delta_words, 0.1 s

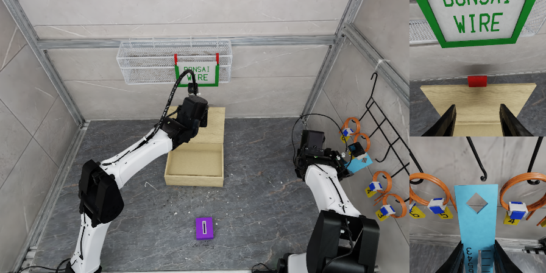R 455 657 422, 91 39 14, 12 6 -99, 38. L -44 604 650, 5 42 91, 100 2 -6, 56. Camera 885, -1 76 65, 100 1 0

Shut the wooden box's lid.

R right 3 up 9 near 3 tipaway 1 tipright 1 close 38 L right 0 tipaway 0 open 1
